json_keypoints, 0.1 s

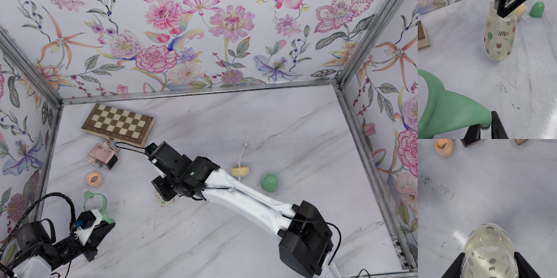R 330 127 133, 25 45 -86, 64 -74 -20, 49. L 232 290 102, 56 -67 -48, -77 -64 0, 10. Camera 50 2 902, 47 -2 -88, -8 -100 -2
{"right": {"points": [300.7, 73.1, 236.1, 308.0, 152.4, 140.0, 352.2, 101.8, 126.2]}, "left": {"points": [164.5, 371.1, 160.1, 220.3, 280.6, 102.5, 243.3, 299.7, 102.5]}}

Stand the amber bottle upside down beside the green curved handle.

{"right": {"points": [309.0, 20.6, 254.3, 313.7, 117.9, 177.6, 349.5, 74.5, 150.2]}, "left": {"points": [174.9, 355.6, 170.6, 228.8, 272.2, 102.1, 247.5, 287.8, 102.1]}}
